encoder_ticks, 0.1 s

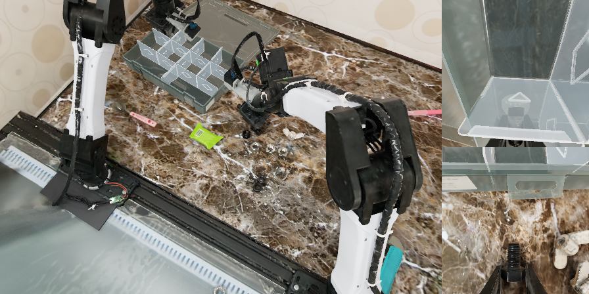R joints 44 122 83 -23 -11 -34, 342 61 18, 20 46 -87, 97 -21 12, 24. L joints 11 134 116 -66 -3 107, 473 396 37, 8 7 -99, -99 12 -7, 15. Camera -93 -93 696, 40 22 -89, 48 -88 0
2553,3441,2991,1791,1924,1659,24,2174,3575,3371,1297,2017,3264,15

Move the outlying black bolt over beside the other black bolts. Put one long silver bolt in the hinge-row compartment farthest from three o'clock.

2553,3441,2991,1791,1924,1659,39,2174,3575,3368,1300,2017,3264,30
